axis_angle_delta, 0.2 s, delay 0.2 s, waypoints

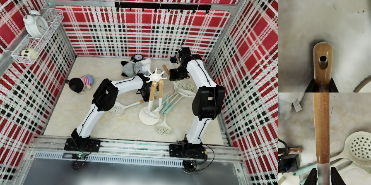R 408 -221 165, 26 22 -94, 32 -94 -13, 20. L 337 -73 14, 9 -18 -98, -91 -42 0, 20. Camera -196 -35 885, 56 3 -83, 6 -100 1

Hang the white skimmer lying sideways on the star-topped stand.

right position: 0.1 0.0 0.0; rotation: 0.45 0.27 0.85 0.6; gripper: 0.0
left position: -0.1 1.0 7.0; rotation: -0.92 -0.25 0.30 5.1; gripper: 0.0
